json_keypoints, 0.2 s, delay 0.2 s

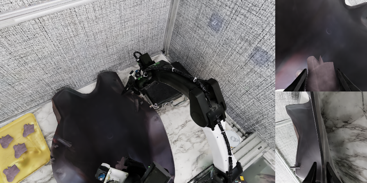R 515 -139 117, 18 81 -56, -39 -46 -79, 18. L 227 13 144, 67 1 -75, 50 -75 44, 52. Camera 152 -2 752, 46 -27 -85, -51 -86 -1
{"right": {"points": [493.7, -236.3, 183.8, 522.6, -130.3, 131.7, 507.5, -148.1, 101.3]}, "left": {"points": [147.0, 11.8, 233.4, 244.7, -14.0, 159.6, 208.9, 39.3, 128.2]}}

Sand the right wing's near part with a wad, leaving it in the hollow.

{"right": {"points": [493.9, -236.4, 181.4, 521.3, -132.2, 126.3, 509.0, -146.8, 101.5]}, "left": {"points": [132.9, -6.3, 179.6, 222.5, -27.4, 101.1, 205.8, -8.3, 83.1]}}
